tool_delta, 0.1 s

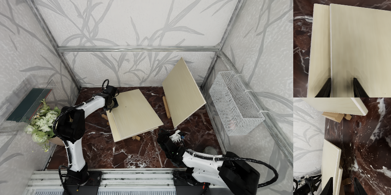R 96 785 366, -14 48 87, 22 87 -44, 32. L -269 797 583, -12 89 45, 92 -7 39, 36. Camera 880, 0 77 64, 100 0 0

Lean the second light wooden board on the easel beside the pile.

R501504502499501498501 L502498500501501499501
